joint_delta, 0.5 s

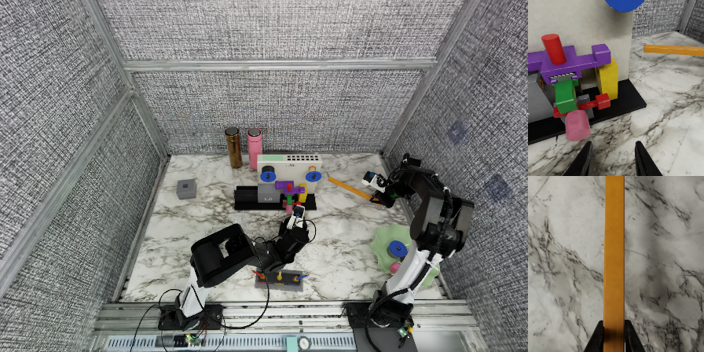R joints -22 114 86 -51 -23 -71, 410 -395 76, 30 30 -90, 77 -63 5, 16. L joints -62 116 50 42 -39 -15, 318 -69 84, 89 -34 -30, -36 -93 0, 37. Camera -118 64 887, 63 0 -78, -1 -100 -1

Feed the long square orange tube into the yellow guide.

R488641708265444174484 L500500500500500500501
